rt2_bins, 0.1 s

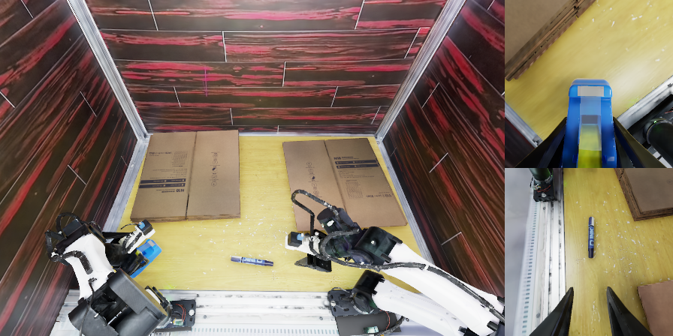R 113 -113 132, 11 62 -77, 98 -18 0, 43. L 153 376 93, 25 -25 -94, -69 -73 1, 56. Camera -120 35 874, 61 -3 -79, -6 -100 -1

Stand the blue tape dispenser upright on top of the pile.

0 128 128 128 128 128 128 130 139 129 137 132 125 130 144
